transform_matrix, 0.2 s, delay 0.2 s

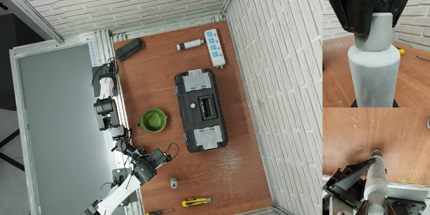R 176 -181 167, 1 -1 -100, 20 -98 1, 20. L 175 -180 71, 81 -59 -2, -59 -81 -1, 31. Camera 260 -65 1332, 1 13 -99, 99 -12 -1
right matrix: 0.980 0.201 0.012 0.176 0.201 -0.980 -0.005 -0.181 0.010 0.007 -1.000 0.167; gripper: 0.020
left matrix: 0.011 -0.586 0.810 0.175 -0.018 -0.810 -0.586 -0.180 1.000 -0.008 -0.020 0.071; gripper: 0.031

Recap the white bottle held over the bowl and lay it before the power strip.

right matrix: 0.979 0.202 0.012 0.176 0.202 -0.979 -0.005 -0.181 0.011 0.007 -1.000 0.167; gripper: 0.033
left matrix: 0.011 -0.576 0.817 0.175 -0.007 -0.817 -0.576 -0.180 1.000 0.001 -0.013 0.072; gripper: 0.000
